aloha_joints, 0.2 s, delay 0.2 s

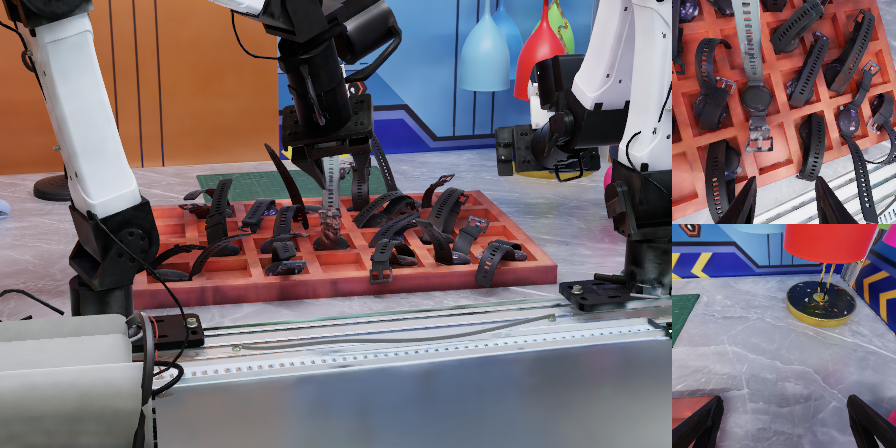R joints 4 89 19 46 11 3, 374 -317 82, 91 -15 -40, -14 -99 4, 96. L joints -73 77 56 -43 -16 -52, 140 23 136, 40 -30 -87, -32 -93 17, 46. Camera -1071 299 471, 93 -21 -30, -22 -98 0
[-1.266, 1.343, 0.980, -0.756, -0.281, -0.910, 0.47, 0.062, 1.553, 0.335, 0.801, 0.192, 0.047, 1.00]

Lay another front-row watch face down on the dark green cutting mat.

[-1.253, 1.395, 0.927, -0.528, -0.118, -0.863, 0.47, 0.062, 1.553, 0.335, 0.801, 0.192, 0.047, 1.00]
